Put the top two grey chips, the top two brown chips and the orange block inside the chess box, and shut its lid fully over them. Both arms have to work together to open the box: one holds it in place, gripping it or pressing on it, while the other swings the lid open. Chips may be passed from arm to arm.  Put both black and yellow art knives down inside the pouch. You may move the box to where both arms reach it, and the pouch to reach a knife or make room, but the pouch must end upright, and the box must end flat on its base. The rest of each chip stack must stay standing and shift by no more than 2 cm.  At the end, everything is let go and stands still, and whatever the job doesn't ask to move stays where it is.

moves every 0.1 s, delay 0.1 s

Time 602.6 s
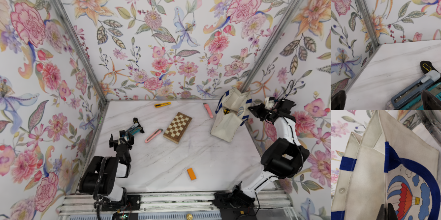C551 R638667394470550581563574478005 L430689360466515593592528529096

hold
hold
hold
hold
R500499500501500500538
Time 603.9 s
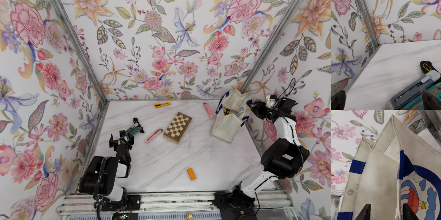C551 R638665395469547582564575481042 L430689360466515593592528529096

R500507497
R500503498
R504492486
R509483473
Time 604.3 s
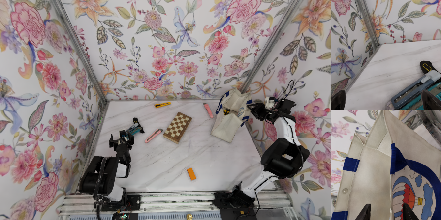C551 R638667394469550581564574478042 L430689360466515593592528529096

R505474467501499494500
R502466466502498488500
R486464476502494479506
R476467484500491471506
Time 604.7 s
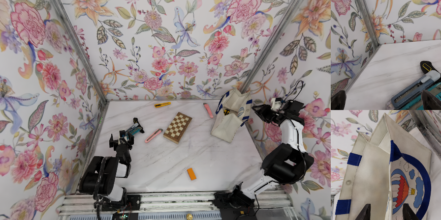C551 R640660385474552581569569478043 L430689360466515593592528529096

R464472493499488466509
R456473499500485464506
R449479503501482465509
R445484506501481467506
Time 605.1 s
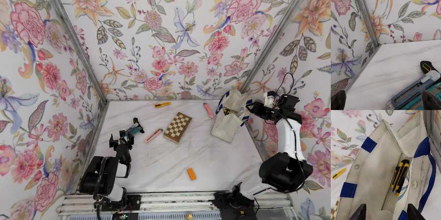C551 R626652383479559578589545491054 L430689360466515593592528529096

R442490510501480470508
R440494512501479473506
R441497514502479475508
R442500515503480477505
